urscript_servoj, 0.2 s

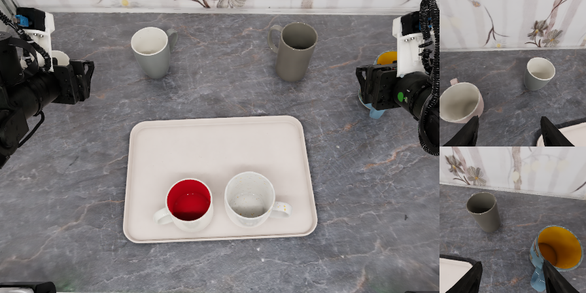R joints 0 79 50 -4 -10 -5, 416 -269 189, 82 19 -53, 20 -98 -3, 66. L joints 3 78 49 -2 10 0, 415 288 192, 84 -15 -51, -13 -99 8, 68. Camera 0 2 714, 44 2 -90, 2 -100 -1
servoj([0.0060, 1.3784, 0.8790, -0.0676, -0.1754, -0.0849]) # right
rq_move(76) # right
servoj([0.0454, 1.3593, 0.8595, -0.0424, 0.1730, -0.0064]) # left
rq_move(69) # left

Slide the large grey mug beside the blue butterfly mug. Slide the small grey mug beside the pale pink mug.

servoj([0.0885, 1.5300, 1.1017, -0.2764, -0.1444, -0.1043]) # right
rq_move(96) # right
servoj([-0.0350, 1.5210, 1.1057, -0.3229, 0.1900, 0.0683]) # left
rq_move(92) # left
